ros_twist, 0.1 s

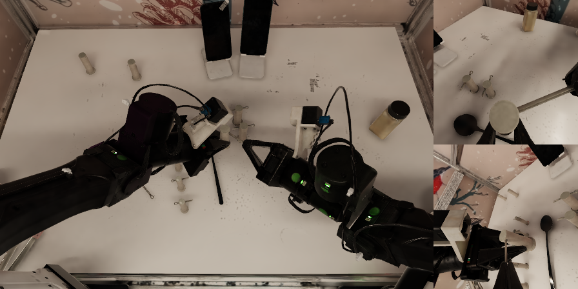R 262 -26 184, 66 70 -27, 24 -53 -81, 3. L 299 26 133, 40 -75 -52, -88 -47 0, 19. Camera 9 30 700, 44 1 -90, 1 -100 -1

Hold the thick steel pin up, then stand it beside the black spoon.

right_twist: {linear: {x: 0.007, y: 0.006, z: -0.021}, angular: {x: 0.32, y: -0.31, z: -0.03}}
right_gripper: {position: 0.000}
left_twist: {linear: {x: 0.000, y: 0.000, z: 0.000}, angular: {x: 0.00, y: 0.00, z: 0.00}}
left_gripper: {position: 0.000}
